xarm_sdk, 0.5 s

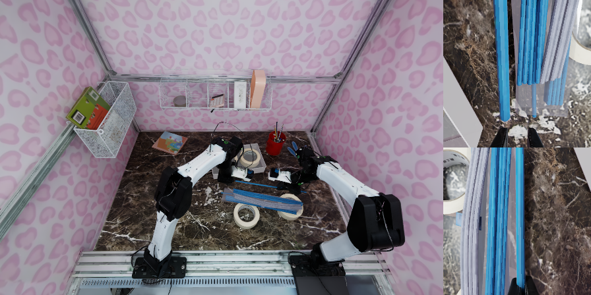R 286 -196 117, 8 49 -87, 99 -17 -1, 4. L 319 31 116, -5 -14 -99, -98 17 3, 18. Camera -104 70 871, 64 -1 -77, -1 -100 0
right.set_servo_cartesian([286.3, -196.1, 117.3, -179.3, -29.7, 79.8])
right.set_gripper_position(34)
left.set_servo_cartesian([319.3, 30.7, 116.4, 178.5, -8.2, -99.7])
left.set_gripper_position(163)

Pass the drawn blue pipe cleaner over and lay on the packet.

right.set_servo_cartesian([262.6, -193.7, 109.9, -179.7, -29.7, 79.7])
right.set_gripper_position(0)
left.set_servo_cartesian([320.9, 96.5, 107.4, 179.6, -8.3, -100.7])
left.set_gripper_position(167)
